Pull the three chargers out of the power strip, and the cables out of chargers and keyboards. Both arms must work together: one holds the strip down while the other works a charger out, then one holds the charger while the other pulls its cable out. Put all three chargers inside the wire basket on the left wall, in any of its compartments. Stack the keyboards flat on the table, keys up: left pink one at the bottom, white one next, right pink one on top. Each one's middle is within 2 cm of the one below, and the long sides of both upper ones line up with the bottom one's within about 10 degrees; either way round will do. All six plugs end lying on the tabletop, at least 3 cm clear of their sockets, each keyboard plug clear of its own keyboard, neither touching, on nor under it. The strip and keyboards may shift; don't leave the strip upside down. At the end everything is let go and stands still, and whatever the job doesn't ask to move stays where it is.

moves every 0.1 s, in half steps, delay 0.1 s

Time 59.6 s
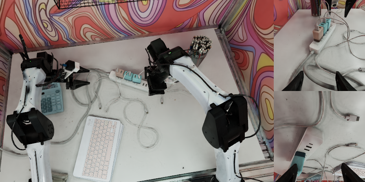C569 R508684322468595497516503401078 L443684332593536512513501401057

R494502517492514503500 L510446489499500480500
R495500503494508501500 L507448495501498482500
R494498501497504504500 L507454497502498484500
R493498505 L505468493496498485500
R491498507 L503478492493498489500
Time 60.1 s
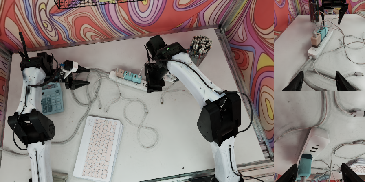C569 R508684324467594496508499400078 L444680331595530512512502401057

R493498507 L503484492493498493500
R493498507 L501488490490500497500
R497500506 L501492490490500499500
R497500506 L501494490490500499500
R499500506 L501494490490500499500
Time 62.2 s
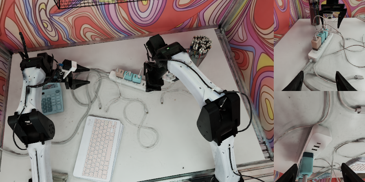C569 R507684325465594497508499400078 L444678332596527512512502401057

L501492490492500499500
R493520507501498494500 L501494490492500499500
R486538514501496490500 L503492490492500499500
R481556522502494488500 L501490492494500499500
R479570523500494484500 L501488494
R480566511500494488500 L501484494
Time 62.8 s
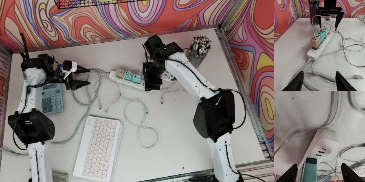C569 R506689328467594496508499400078 L444679331596527512512500401057

R481556505501494490500 L501484494
R486544500503496494500 L501486494
R488544502505498497500 L501494496
R490538501 L501502494494500499500
R492528499 L501506494492500499500
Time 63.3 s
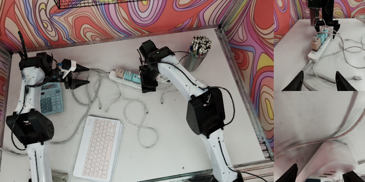C569 R503698329470595495510498400078 L444677331596527512512502401057

R492518501 L501506494494500499500
R494516499 L501506494494500499500
R494516497499498494460 L501506494494500499500
R496516497499498494460 L501504496494500499500
R494514499501498496460
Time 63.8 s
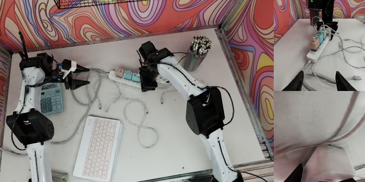C569 R503699330471596497509500400051 L444677331596527512512500401057

R496514487496494497460
R497514490496496497460
R497512490496496497460 L501504494494500499500
R497500490495494503490 L501508494492500499500
R499486490495494507490 L501510492490500499500
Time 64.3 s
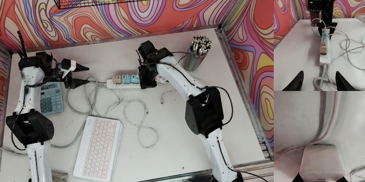C569 R502699330471596498509500400041 L444676331595527513512503401057

R492482503494494515490 L501510492490500499500
R486478516495496523490 L501510492490500499500
R478478529494498527490 L513514494490500499500
R472478538496498532490 L525520493490500499500
R477478535496500528490 L537526495490500499500
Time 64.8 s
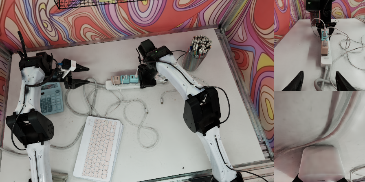C569 R501699331467594494512498401041 L445678330596527511513497401057

R485478522499502524490 L549508513510502501500
R492490513499502518490 L549484539536502505500
R494502513500504516490 L544482547544500504500
R494510513500502516490 L532486547544498502500
R494520511500502514490 L523486550542498502500
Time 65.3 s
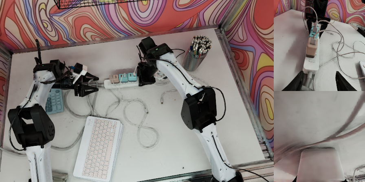C569 R499699333463592493513498401041 L454686325596526505511476403057

R494520511500502514490 L513482550544498502500
R494520511500502512490 L507476548544500502500
R494520511501502510490 L504472543544500502500
R497520510499502510490 L504468541544500500500
R499520508497504508490 L504468541544500500500
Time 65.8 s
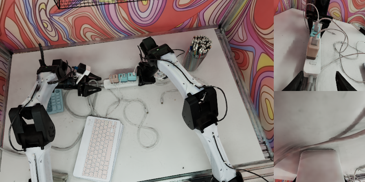C569 R499699334460591494514499401040 L456688326596527506512476404057

R499520508497504508490 L505468539544502502500
R499518508497504508490 L503468539542502502500
R499520508497504508490 L501474536538502501500
R499520508497504508490 L497480534534500501500
R499520508497504508490 L496486530530500500500
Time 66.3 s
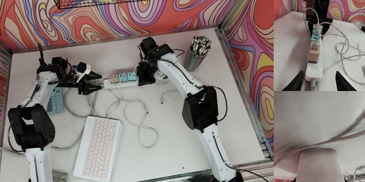C569 R498699334460591494514499401040 L457685327596527507512483402057

R499520508497504508490 L497492524524500499500
R499520508497504508490 L497498518518500501500
R499520508497504508490 L496504512512500502500
R499520508497504508490 L497504508508500501500
R499520508497504508490 L497504504
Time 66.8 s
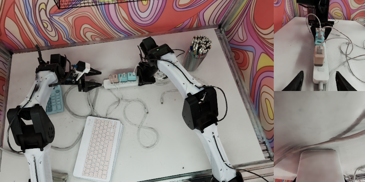C569 R498699334460591494514499401040 L456683330596526510512494401057

R499518508497504508490 L498504502
R499520508497504508490 L498504500
R499518508497504508490 L500504500
R499520508497504508490 L500504498
R499520508497504508490 L500506498
R499520508497504508490 L500504498
R499520508497504508490 L500504498
R499520506497504508490 L500504498
R499520508497504508490 L500504500
R499520508497504508490 L500504500
R506532501496502501490 L524510501500500500500
R511546493492502497490 L548514503502502500500
R516558488491502493490 L564518503
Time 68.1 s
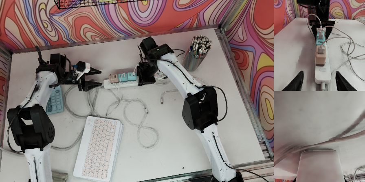C569 R498699334459591494514499401040 L457684331596525511512495401057

R521570483490502486490 L575510511508504501500
R518568484490502488490 L573508514508502501500
R518568484490502488490 L562508517508500503500
R518568484490502488490 L546506515510500503500
R518568484490502488490 L545508510510502503500
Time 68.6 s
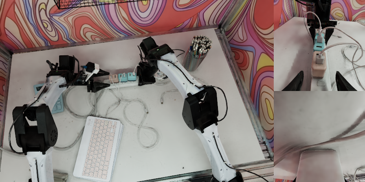C569 R498699334459591494514499401040 L465686332596524511513493401057

R518568484490502488490 L544512502507504505500
R518568484490502488490 L543516496505506505500
R518568484490502488490 L541516494505506507500
R518568484490502488490 L542518492505506507500
R518568484490502488490 L542518492505506507500
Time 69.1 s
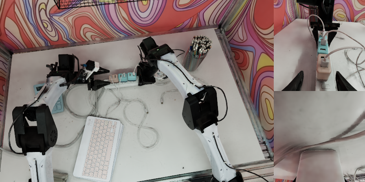C569 R498699334459591494514499401040 L465685333596523512514494401057

R518568484490502488490 L542518492505506507500
R518568484490502488490 L542518490505506507500
R518568484490502488490 L540518489503506507500
R518568484490502488490 L540520489503506507500
R518568484490502488490 L550524487503506507500
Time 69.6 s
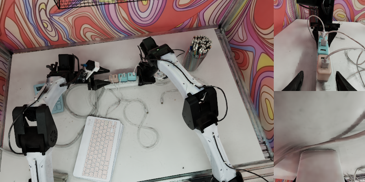C569 R498699334459591494514499401040 L466685334596523512514495401057

R518568484490502488490 L563528485503506507500
R518568484490502488490 L571530484503506507500
R518568484490502488490 L577534483501506506500
R518566484490502488490 L571540484499506508500
R518568484490502488490 L556546488499506508500
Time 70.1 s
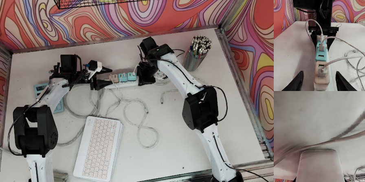C569 R498699334459591494514499401040 L471683332597522511512497401057

R518568484490502488490 L531544496501500510500
R518568484490502488490 L508544503501496510500
R518568484490502488490 L497544506501494510500
R518566484490502488490 L497544506501494510500
R518568484490502488490 L497540506499496508500
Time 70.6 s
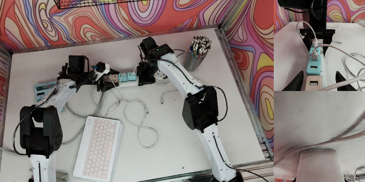C569 R498699334459591494514499401040 L477684331597522508509497400057

R518568484490502488490 L497534504499496506500
R518568484490502488490 L497530504
R518568484490502488490 L498522502
R518568484490502488490 L498512498
R518568484490502488490 L498510498
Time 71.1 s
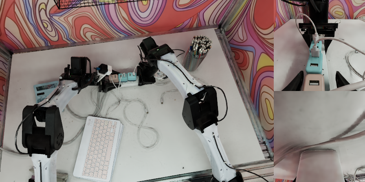C569 R498699334459591494514499401040 L477687331596525509510499401057

R518568484490502488490 L498510498
R518568484490502488490 L486506498
R518568484490502488490 L476502501
R518568484490502488490 L467498503
R518568484490502488490 L461496503494500499500
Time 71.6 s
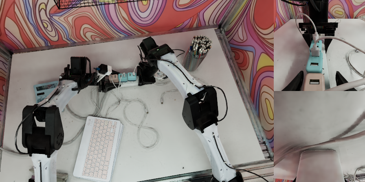C569 R498699334459591494514499401040 L477688332596526510510500400057

R518568484490502488490 L468492499492500499500
R518568484490502488490 L478490497494500497500
R518566484490502488490 L484488496494500497500
R518568484490502488490 L488486496
R518568484490502488490 L488486496
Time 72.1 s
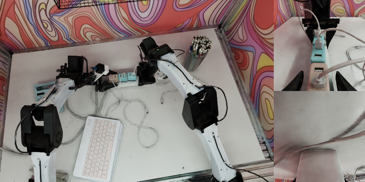C569 R498699334459591494514499401040 L473689332596527510510499401057

R518568484490502488490 L490486497
R518566484490502488490 L492486499
R518566484490502488490 L496486499
R518568484490502488490 L500484500
R518568484490502488490 L504486501503504496500
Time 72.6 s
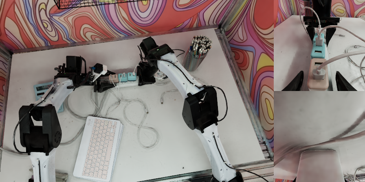C569 R498699334459591494514499401040 L472689332596528510512496401057

R518568484490502488490 L504486501503504496500
R518568484490502488490 L504488501
R518566484490502488490 L505494497
R518568484490502488490 L503498496
R518568484490502488490 L503500496
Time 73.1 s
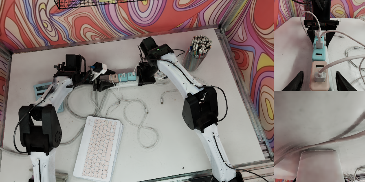C569 R498699334459591494514499401040 L472687332596527509510497401057

R518568484490502488490
R518566484490502488490
R518568484490502488490
R514580488493502491490 L502502500500500500460
R509592491495500493490 L502502500500500500460
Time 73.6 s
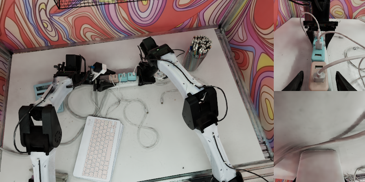C569 R498699334459591494514499401040 L472687332596526509510497401048

R509592491495500493490 L502494500502500498462
R511592492493502493490 L502486498503502496475
R512592490491502491490 L504462499509504491475
R512592490491502491490 L507436497514508486475
R512592490491502491490 L507424497519510482490
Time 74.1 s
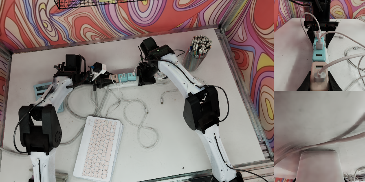C569 R498699334459591495514501401040 L472687332596526509510498400026

R512592490491502491490 L508410497521512479490
R512592490491502491490 L508400497523512477490
R512592490491502491490 L508392497524514475490
R512592490491502491490 L510386497526514473490
R512592490491502491490 L510380497526514473490
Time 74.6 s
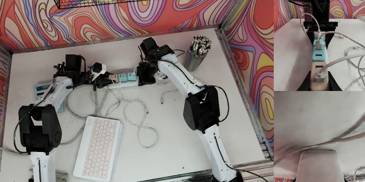C569 R498699334459591495514501401040 L472687332596525509509499400026

R512592490491502491490 L510376497528516472490
R512592490491502491490 L513370496530516472490
R514592490491502491490 L513366496531516470490
R514592490491502491490 L513362496532518470490
R514592488492502489490 L513358496533518468490
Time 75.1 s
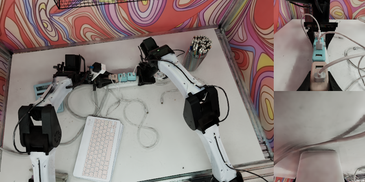C569 R498699334458591495514501401040 L471686332597524509510499400026

R514592488492500489490 L511354495535518469490
R514592488492500489490 L511356495534518471490
R514594488492500489490 L511356495534518471490
R516594488492500489490 L513356494532518470490
R516592488492500489490 L513356494532518470490
R516594488492500489490 L511356493532518470490
R516594488492500489490 L511356495532518470490
R516594488492500489490 L511358493532518470490
R516592486492500489490 L511360493532518470490
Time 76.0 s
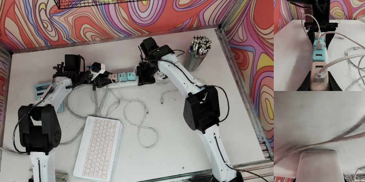C569 R498699334457590495513501401040 L471686333597524509510499400026

R516594486490500488490 L511362493531518470490
R519594482490500486490 L514366490529518470490
R523596477486500484490 L516372484526520471490
R527598469484500482490 L517378478523522469490
R532600460481500477490 L521388469519526466490
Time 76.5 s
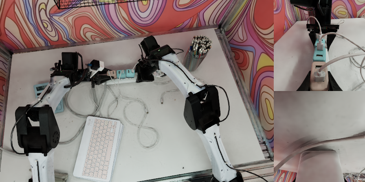C569 R495698338451587500513508401040 L469683336596526514513506401026

R537604455478500473490 L521396465515528466490
R539604451476500470490 L521412463513528465490
R537600451473500474490 L513528467484516484490
R537596451473502480490 L494670485446502498490
R539596451473502480490 L483734508426492506490
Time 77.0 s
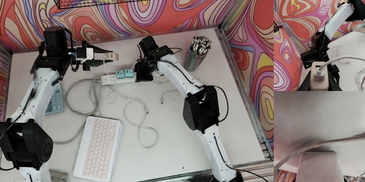C569 R495699339454589503514510401040 L475639331600505501499543410026

R537598451473502480490 L482720514432488511490
R537596451473502480490 L484672514446488511490
R537596451473502480490 L486620514462488511490
R537596451473502480490 L492586513474490510490
R537598451473502480490 L498568512480492511490
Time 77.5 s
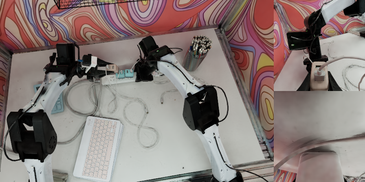C569 R495699339454589503514510401040 L474660331600504500499520402026

R539596451473502480490 L500554512486492510490
R537596451473502480490 L500536512493492509490
R537596451473502480490 L500512512503494508490
R539596451473502480490 L501502510505496507490
R539596451473502480490 L501496506506498503490
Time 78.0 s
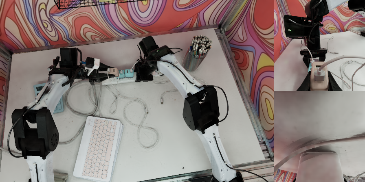C569 R495699339454589503514510401040 L473668331600508503502511401026

R537598451473502480490 L501492504
R537596451473502480490 L502494502
R537598451473502480490 L502494500
R537596451473502480490 L502494498
R537596451473502480490 L502496498
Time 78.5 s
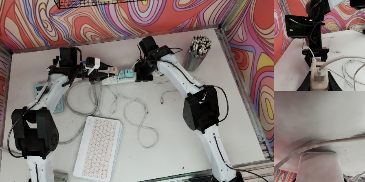C569 R495699339454589503514510401040 L473668332599509504503514401026

R537596451473502480490 L503496496
R537596451473502480490 L501496496
R539598451473502480490 L501498496
R537596451473502480490 L501498496
R519560477487502490490 L500494486506498501490
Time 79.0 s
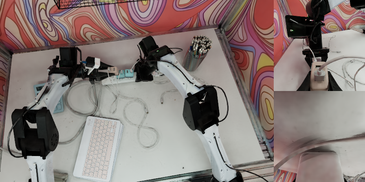C569 R495699339454589503514510401040 L473668332599509504503514401026

R500522500500500500490 L499490476514494504490
R500516500 L499476465527490508490
R502508498 L496450469547486511490
R502504498498500500535 L496432471561482513490
R502500498498500500535 L496434473565480513490
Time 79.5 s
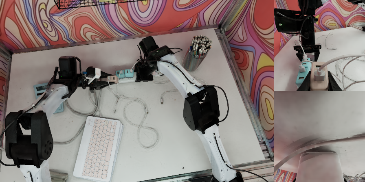C569 R495699339454588503514511402042 L473671323599512508506517402026

R508490497498500500530 L496444473565478515490
R500500500500500500500 L500500500500500500490
R500500500 L500500500500500500490
L501504506
L499512490
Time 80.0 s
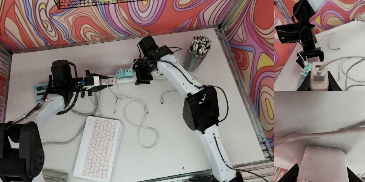C569 R494698339453588503516512402073 L472666319598514515510533406026

L501500496
R504500503 L500494500
R504500503 L500494500
R504500503 L500494500
R504500503 L500494500
R504500503 L500494500
R504500503 L500494500
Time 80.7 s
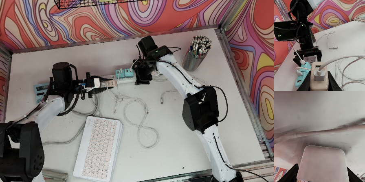C569 R493698339453588503516512402073 L472668318598514515510532406026

R504500503 L500494500
R514478500 L499488492514496502490
R526454500502500500500 L499482482523492505490
R546420488504490501500 L498470471541486510490
R560386474508480501500 L498456471555480514490
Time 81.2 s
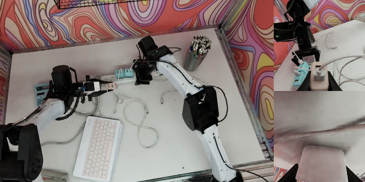C569 R494698339453588502516511402073 L472668314598514517511535407026

R558346450521472509500 L498448473566476515490
R540308435538470519500 L497448475570474516490
R499290405556470534500 L497454481570474516490
R458288397572472549500 L496458485566474515490
R433304389579474556500 L495462493557476514490
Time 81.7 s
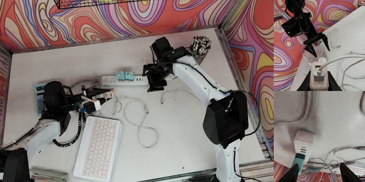C569 R506682322453588500527514405073 L471661304594514532516564425026

R420314396580474562500 L496466499549480513490
R420320406580478564500 L495474509535484509490
R426320409578482564500 L496482514523488505490
R410348439572486561466 L498492514514492504490
R393376469569488558466 L498496512508494503490
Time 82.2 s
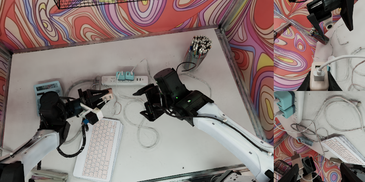C569 R495661293431570517534552422066 L471657302590511542517580442026

R400408506557494551481 L499498510506494503490
R418428523548498543500 L501498510504494501490
R447430529537502536500 L501498508504496501490
R470428526530502529500 L501498504
R485426518525502524500
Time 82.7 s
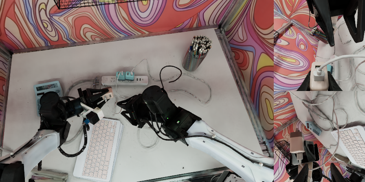C569 R481657289419553525528572437040 L471656303589510544518582445026

R490430513521500521500
R493436509518500519500
R493438507518500519500
R495444505516500516500
R497450504514500514500
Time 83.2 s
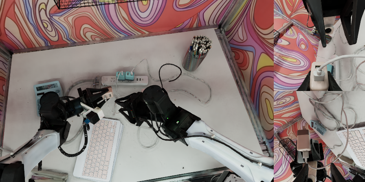C569 R479654291417548528524576440040 L471656303589510545518582446026

R500460502511500510500
R500476502505500505500
R500494500
R500504500
R500504500
